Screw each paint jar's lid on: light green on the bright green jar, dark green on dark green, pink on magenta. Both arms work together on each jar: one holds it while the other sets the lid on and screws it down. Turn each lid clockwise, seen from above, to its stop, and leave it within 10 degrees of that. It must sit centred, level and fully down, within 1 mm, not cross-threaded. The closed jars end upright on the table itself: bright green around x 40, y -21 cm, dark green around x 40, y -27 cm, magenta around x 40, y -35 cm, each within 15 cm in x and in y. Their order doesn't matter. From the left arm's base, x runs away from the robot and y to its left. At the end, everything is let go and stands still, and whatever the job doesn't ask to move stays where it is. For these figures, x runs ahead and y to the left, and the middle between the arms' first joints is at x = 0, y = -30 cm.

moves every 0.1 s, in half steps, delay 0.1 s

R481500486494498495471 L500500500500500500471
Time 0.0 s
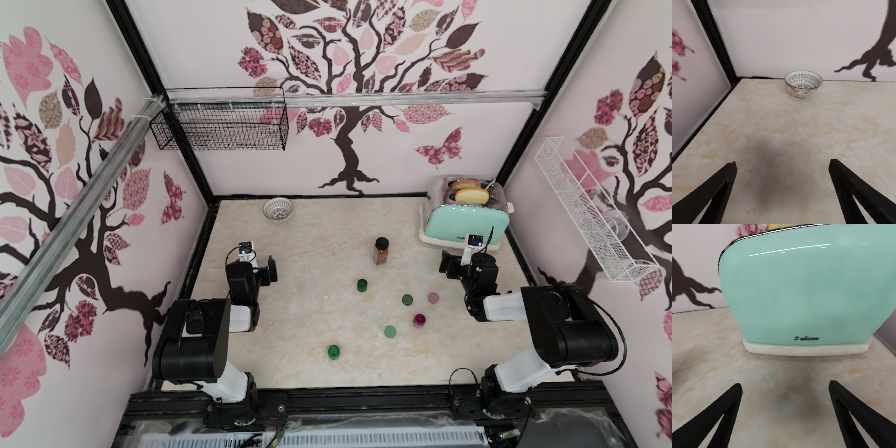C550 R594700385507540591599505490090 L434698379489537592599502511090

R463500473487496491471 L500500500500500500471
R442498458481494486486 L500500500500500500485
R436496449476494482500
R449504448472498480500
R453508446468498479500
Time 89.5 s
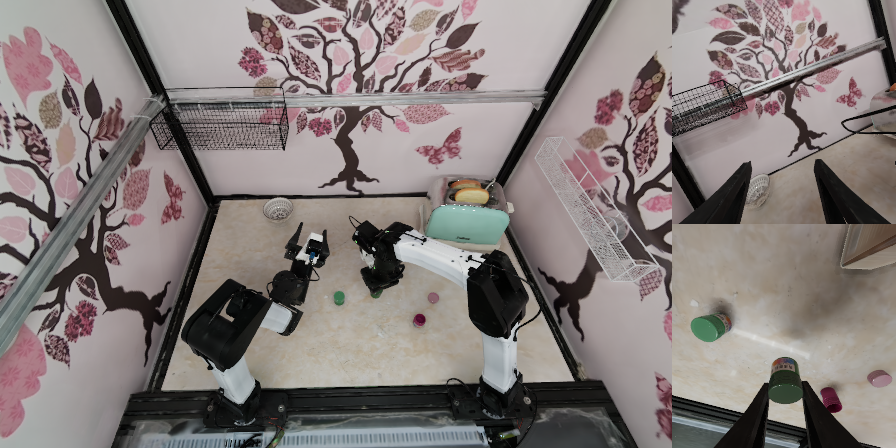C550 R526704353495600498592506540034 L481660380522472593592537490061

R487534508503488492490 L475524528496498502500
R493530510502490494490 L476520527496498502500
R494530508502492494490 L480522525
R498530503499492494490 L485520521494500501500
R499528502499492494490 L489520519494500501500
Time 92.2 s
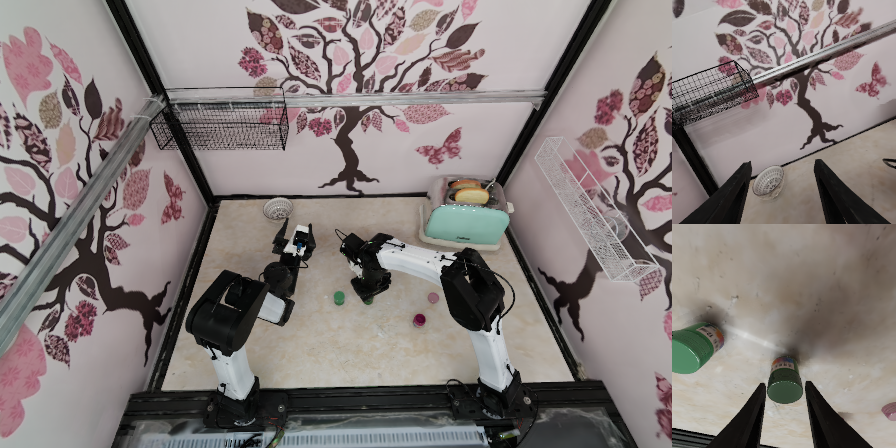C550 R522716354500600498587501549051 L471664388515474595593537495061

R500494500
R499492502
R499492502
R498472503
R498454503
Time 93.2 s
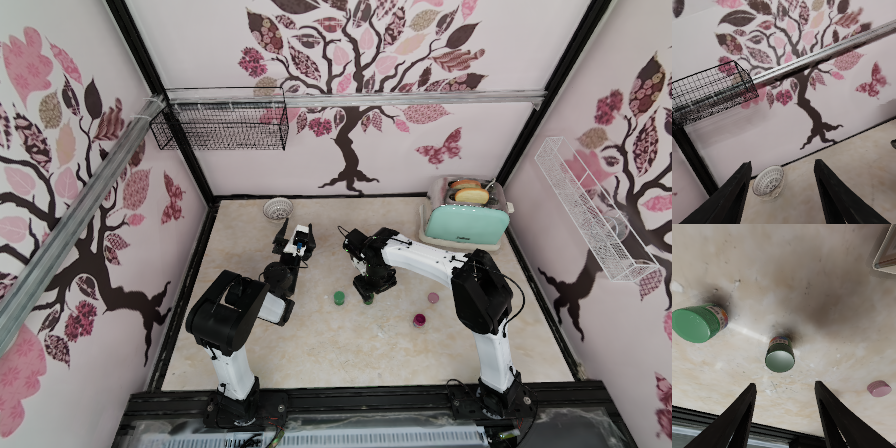C550 R526707351501600497587501550061 L471664388515474595593537495061

R579480466503492502500
R574486469505492504500
R568486475508492506500
R562484478510492507500
R554484483510490507500
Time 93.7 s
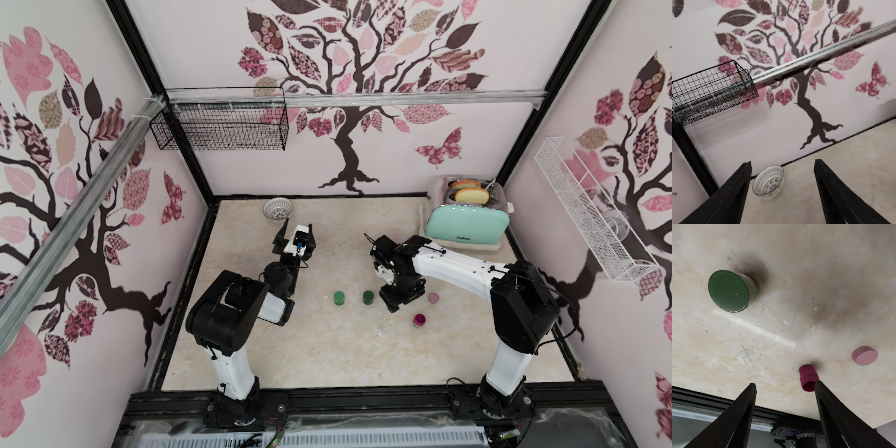C550 R544705342504600494586500551061 L471664388515475595593537495061

R548488485510490507500
R540490489508492506500
R525490496508494506500
R518496498508494506500
R516502499508494506500
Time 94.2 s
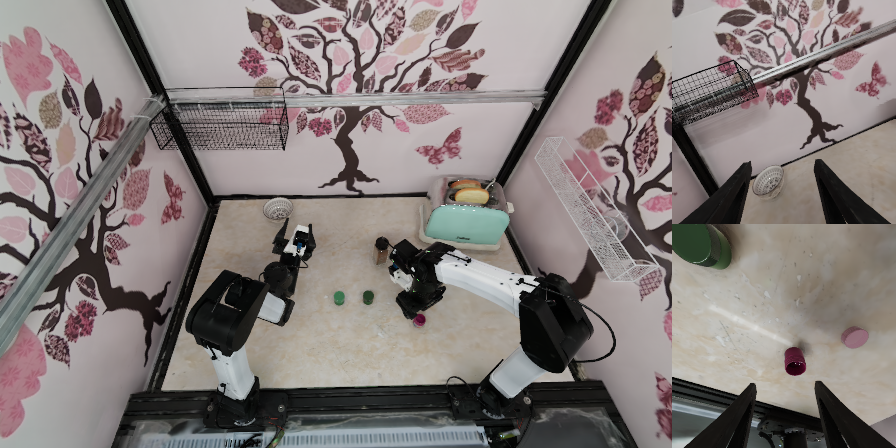C550 R553704338503600495585500553061 L471664388515475595593537495061

R517506497506494505500
R514504501506496505500
R511502505508496506500
R510502503508496506500
R510500503508496506500
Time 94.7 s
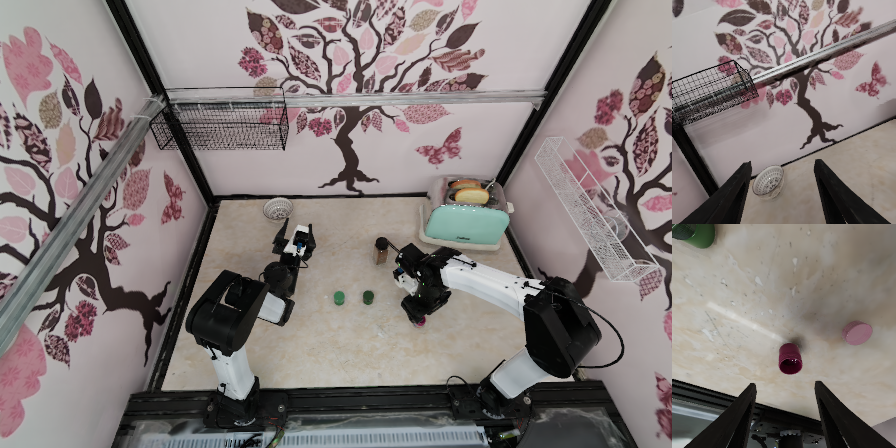C550 R557707336503600495584501555061 L471664388515475595593537495061

R508500503508496506500
R504496505508498506500
R500496507508498506500
R499494509508498506500
R499494509506498505500
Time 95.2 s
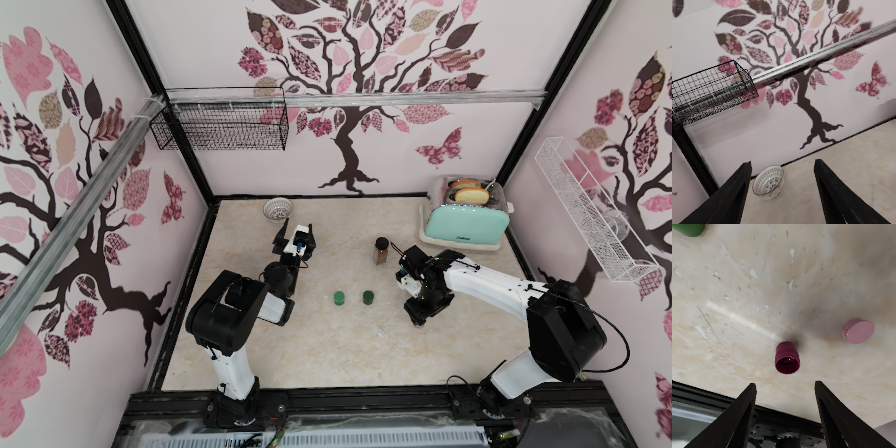C550 R558708335502600495583501555061 L471664388515475595593537495061

R500492507506498505500
R498492506506498505500
R499494504505498504500
R498496503
hold
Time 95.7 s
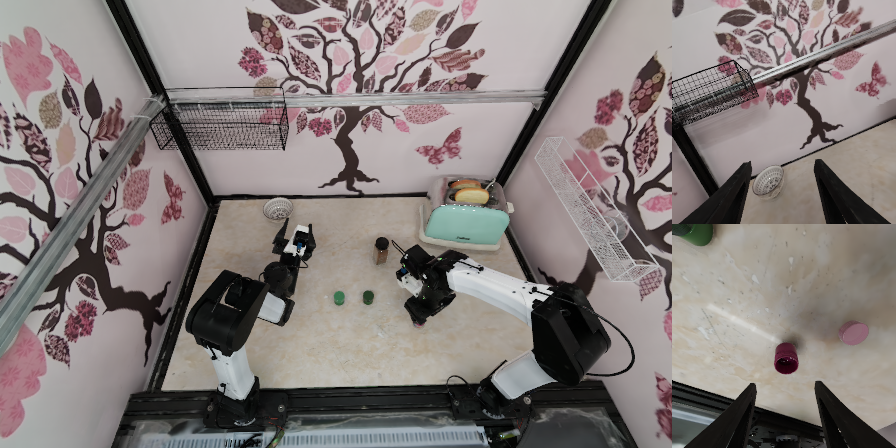C550 R558707336501600498583501556061 L471664388515475595593537495061

hold
hold
R500516500
R502528501
R503534500
R500532503
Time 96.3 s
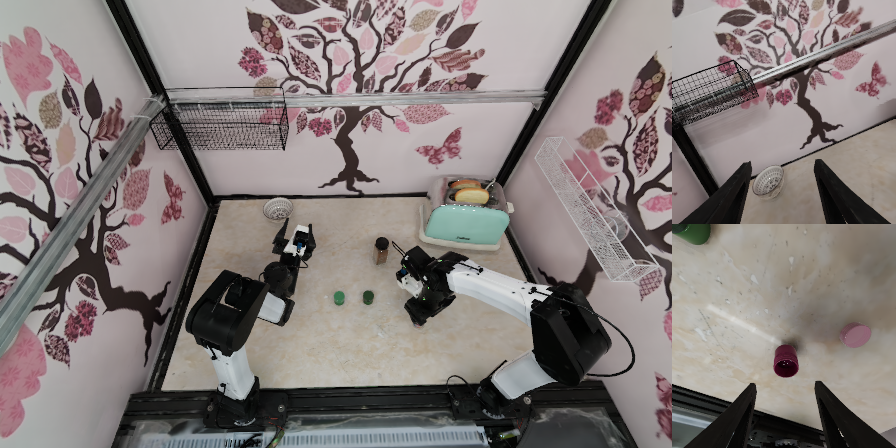C550 R558708336500600498583501556061 L471664388515475595593537495061

R498530503
R498528503
R499528502
R499528502
R500528500
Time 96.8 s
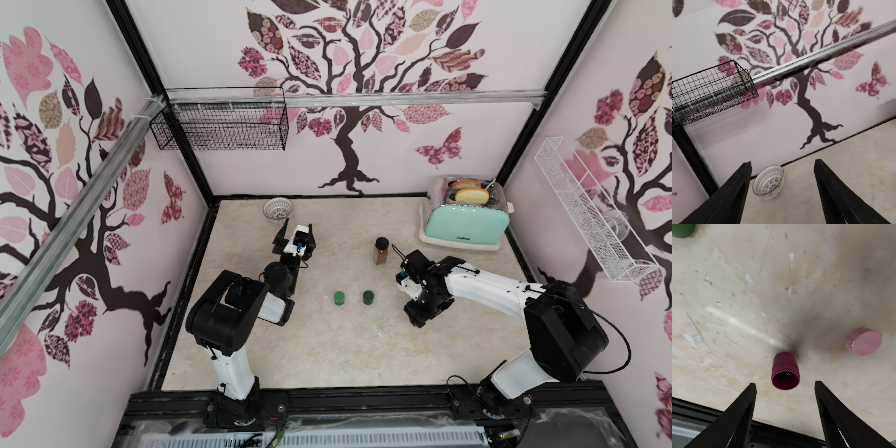C550 R558712336500600499583501556061 L471664388515475595593537495061

R500524500
R500518500
R500512500
R501510498
R502510497
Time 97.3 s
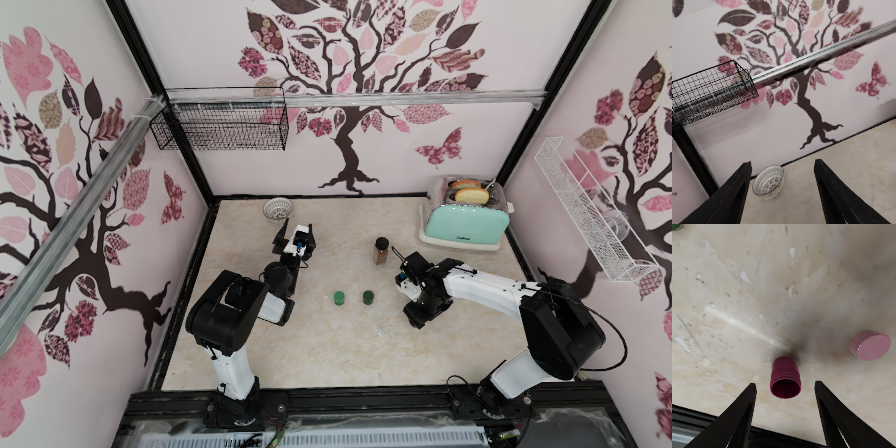C550 R558715336500600499583501556061 L471664388515475595593537495061

R502510497
R501506498
hold
hold
hold
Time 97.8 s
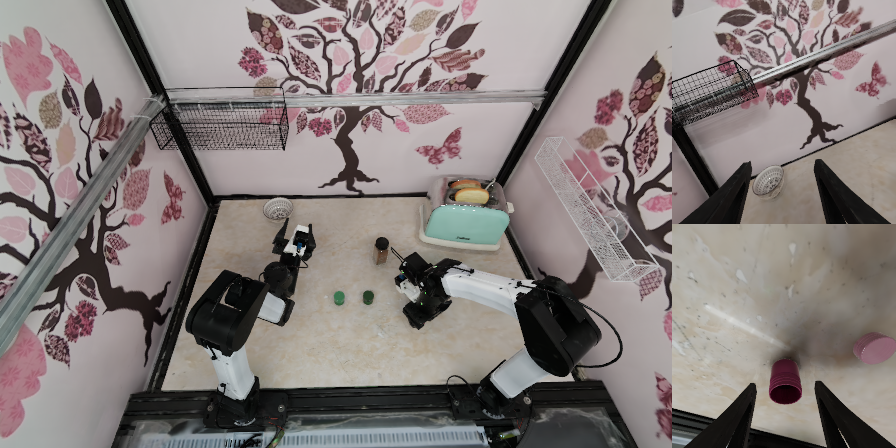C550 R558716336500600498583501556061 L471664388515475595593537495061

hold
R500500500500500500460
R500500500500500500460
R500500500500500500478
R500500500500500500491
R500500500500500500491
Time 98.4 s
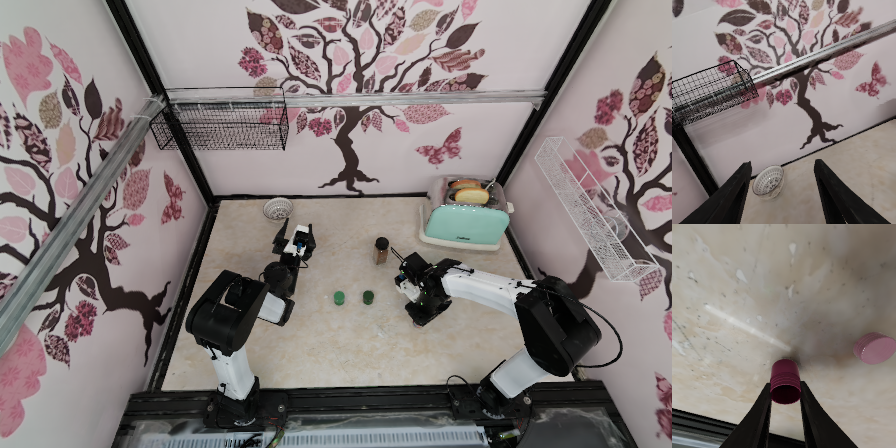C550 R558716336500600498583501556029 L471664388515475595593537495061

R500500500500500500491
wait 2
R499476502500498503490 L516488492500504500500
R499452504501496506490 L532474483500510500500
R497414518505492514490 L559450469502518501500
R491378533511486523490 L582424455506524499500
R487354542515480531490 L599412445506530499500
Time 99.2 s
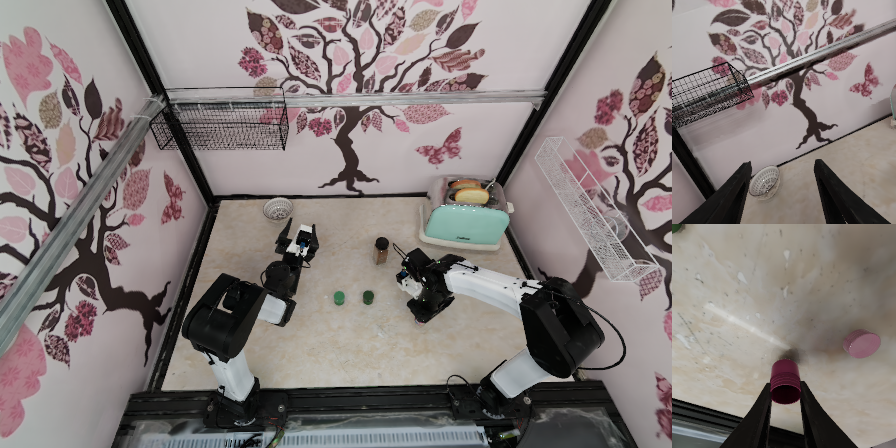C550 R559710338499600499582502557029 L476661386520476595592537491061

R488348538514476532490 L604416444503530500500
R488366523509474529490 L595442450499526502500
R488384513505476524490 L586464453498524503500
R488396506504476522490 L575480458496520505500
R488424499502482518490 L551488470496512505500
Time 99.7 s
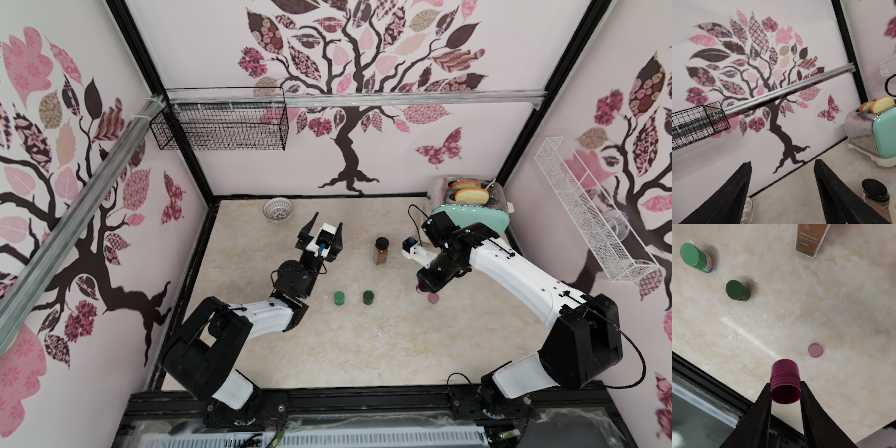C550 R558686349482598508575508566029 L495648376537472589589536474061

R489426502504482518490 L553480464500512503500
R486424505504482518490 L559476456503514500500
R486408517508482523490 L570474447503518500500
R484414518508484520490 L574478445506518499500
R486430509504486518490 L571484445506518499500
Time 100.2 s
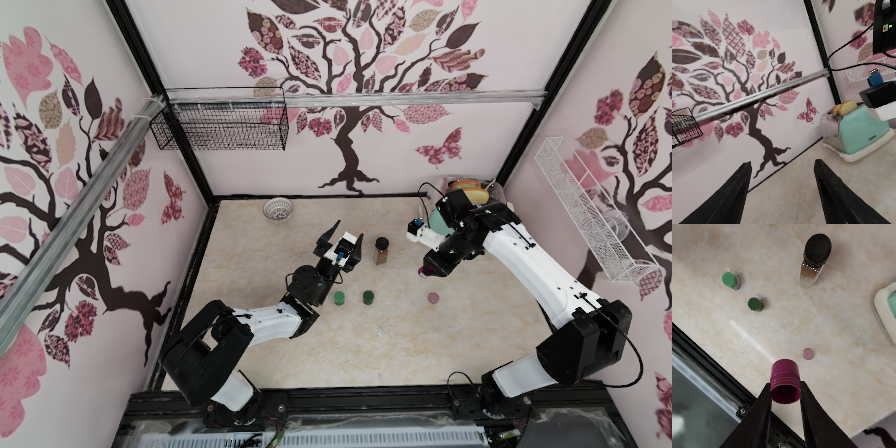C550 R558671353473595512568511572029 L509648368548476584585537462061

R484442501503486517490 L570490447506516499500
R488458496499490514490 L572504451504516498500
R487472493499492512490 L573512454504516498500
R487482493499494509490 L570516454504518498500
R487486493500496507490 L566518454505518496500
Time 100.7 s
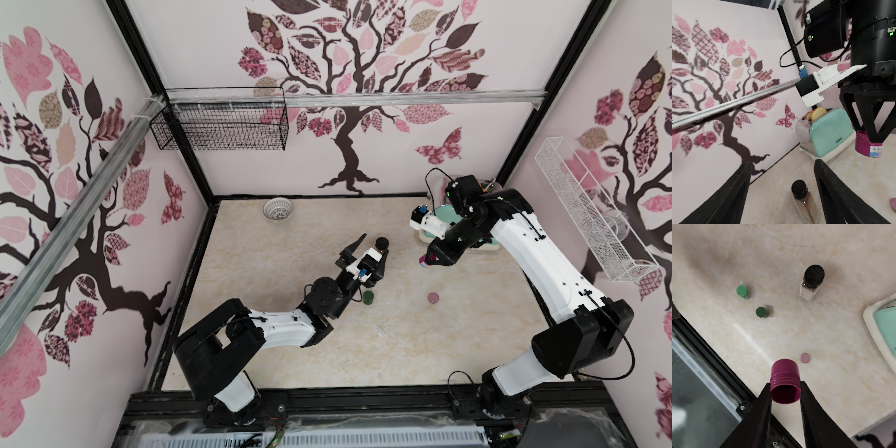C550 R557663355467594512564513576029 L523650359559477578579537451061

R488484496501496508490 L564520455506518495500
R488482496501496508490 L563524457506518495500
R490484497503498507490 L564526462506518495500
R493490500 L567524469507518493500
R496496499 L569524473506518492500
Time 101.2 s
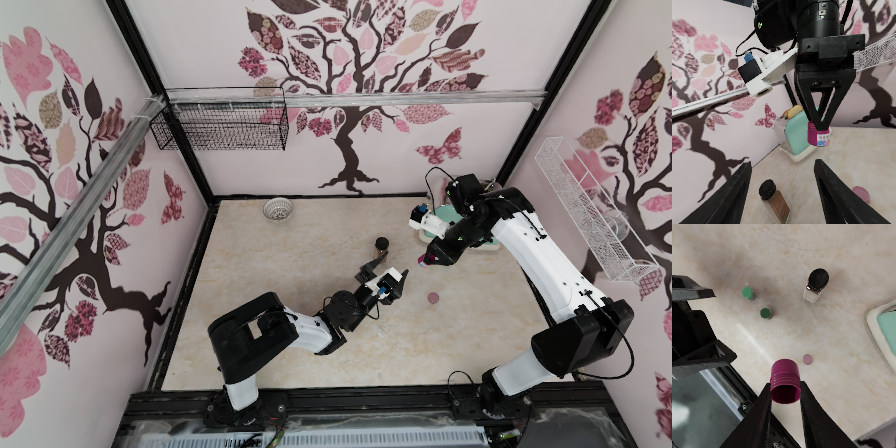C550 R556662355464593511562515577029 L538662352568480570571538441061

R498496499 L566516491506514492500
L557504507506510492500
L548494515507506490500
L539494514506506492500
L527498507504504495500
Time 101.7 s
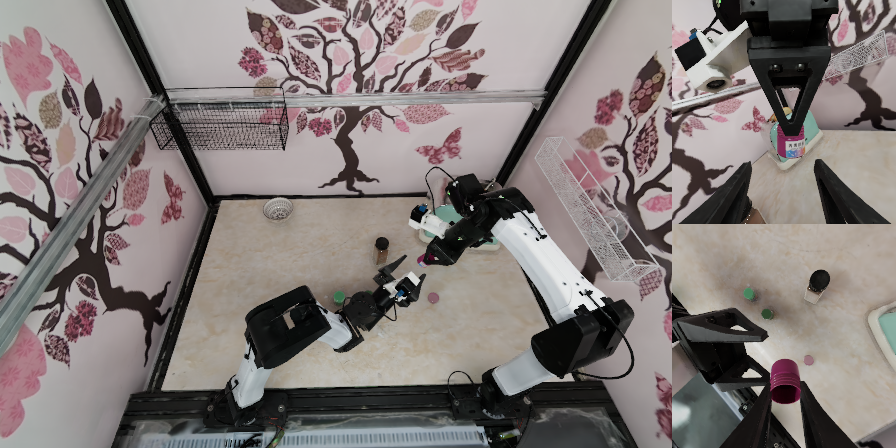C550 R556662354464593511562516577029 L549667353572478566569538438061

L521500508
L517496510
L518498513
L515504513
L513510512
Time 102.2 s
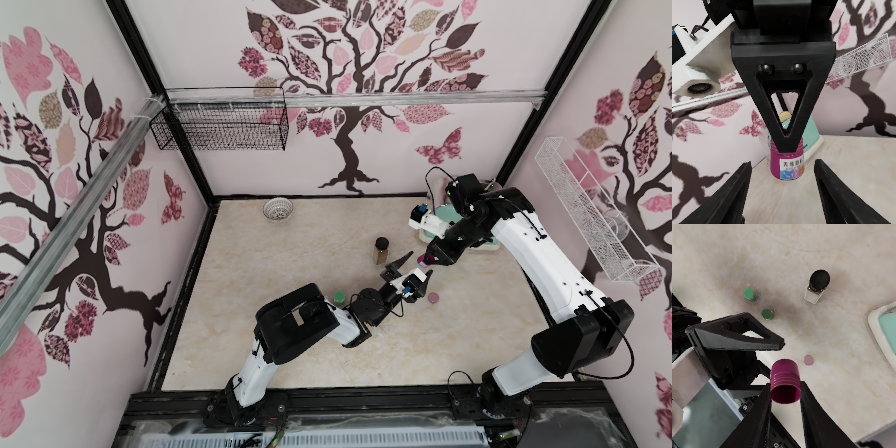C550 R556662354464593511562516577029 L554666356572474565569537438061

L513512512
L515512513
L511510508
L509510504
L506510499
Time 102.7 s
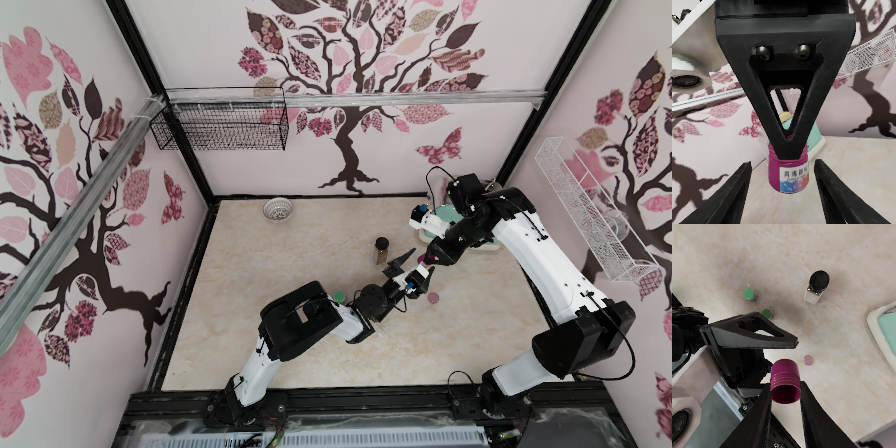C550 R556662354464592511562515577029 L556667358571474565569538439061

L506508499
L504508501
L504508501
L503506500
L502504501
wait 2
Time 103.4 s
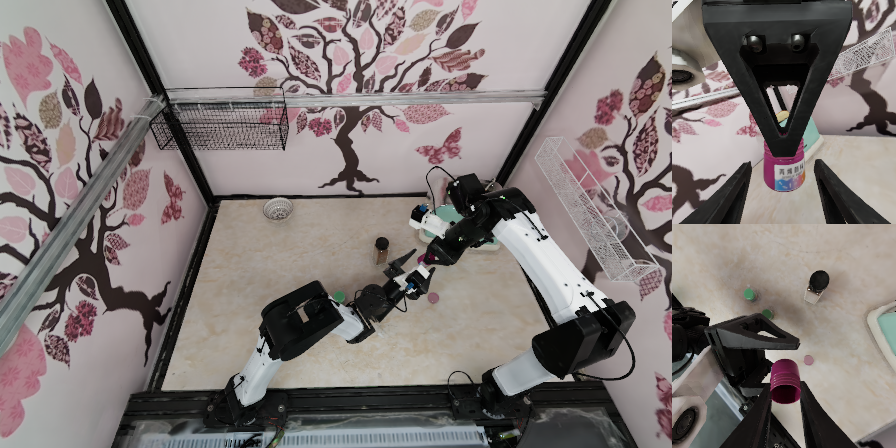C550 R556662354464592511562515577029 L556668358572475564568538437061

hold
hold
hold
L500500500500500500460
L500500500500500500460
L500500500500500500478
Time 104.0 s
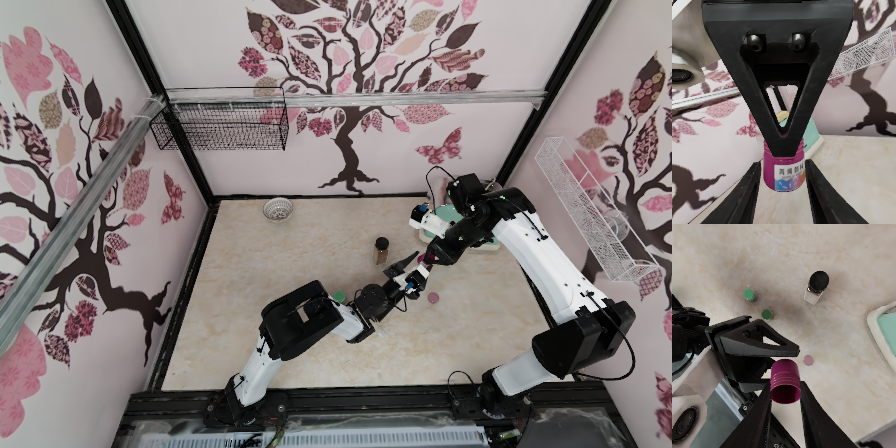C550 R556661354463592511562515577029 L556668358573475564568538437037

L498500499500500500488
L498500499500500500488
L498500499500500500488
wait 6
R500502500498500499533
R500502500498500499533
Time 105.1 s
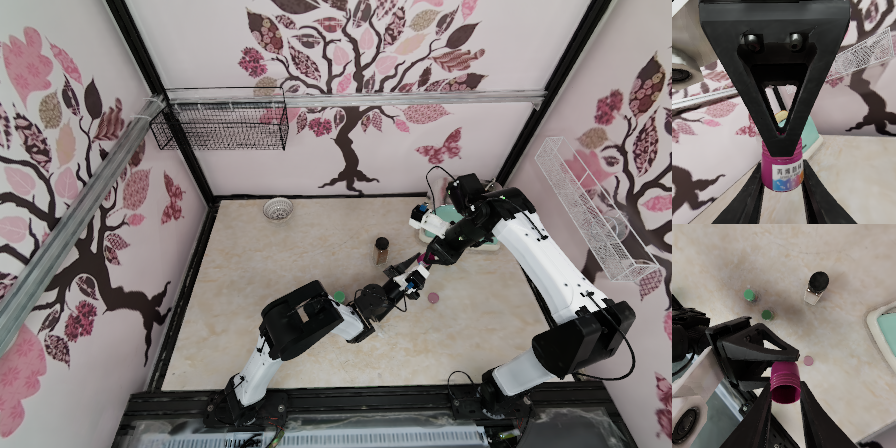C550 R556661355463592512562515577029 L556668358573475564568538437032

R500500500500500500521
hold
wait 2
R502490497
R508478496
R513460492
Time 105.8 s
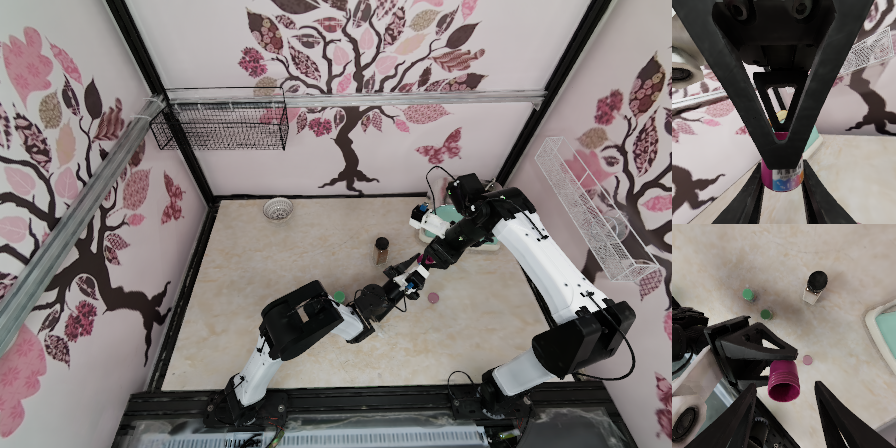C550 R556661355464593512563515577061 L556668358573476564568538437032

R520452490
R514470488496496499500 L487498488
R507496487491496499500 L474500474
R501514488487494498500 L453496486502498497490
R499516494488496499500 L437470502506496492490
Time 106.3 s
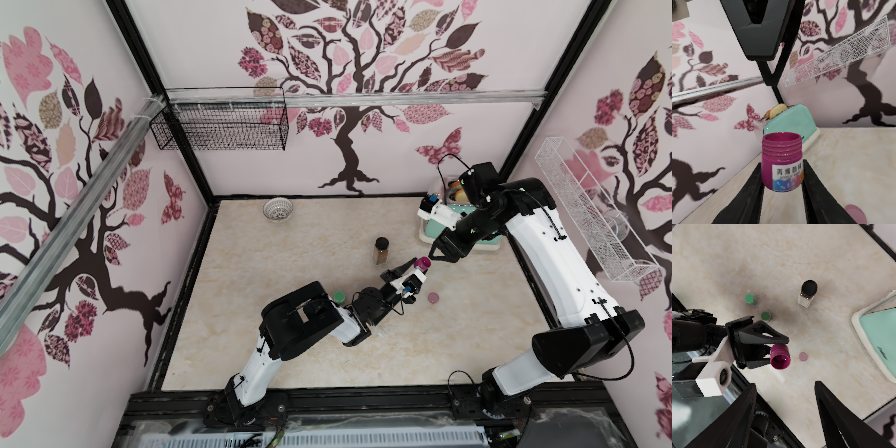C550 R559652354463592516564512576061 L555672357574480565567539436032

R507532497492490494500 L429446527509488487490
R516546499495486489500 L423436545511482485490
R518554498497484488500 L437440543511484485490
R522570504499480484500 L444452536508486489490
R523578509503476482500 L448460531507486490490
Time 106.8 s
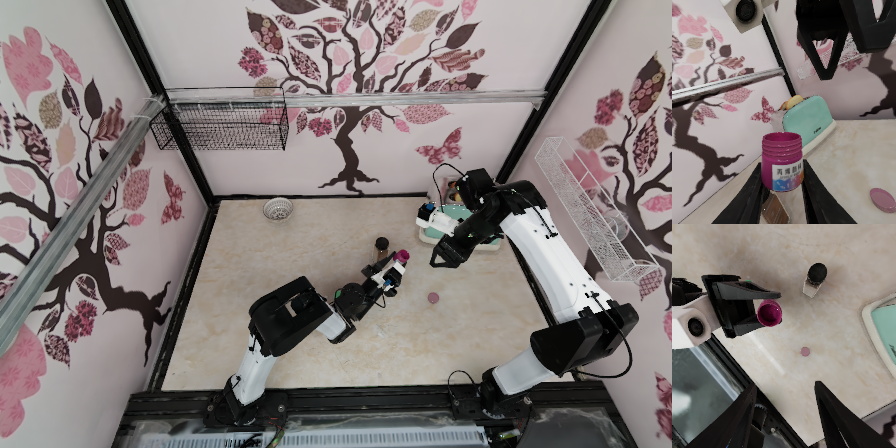C550 R561659352467594508560514579061 L541673364567480571572539443032

R526586512507474480500 L449460530507486490490
R525586513508474479500 L464458519507490490490
R527584514510472480500 L480456508507494490490
R527580517510472480500 L492458497507498490490
R527582517510472480500 L494460495507498490490
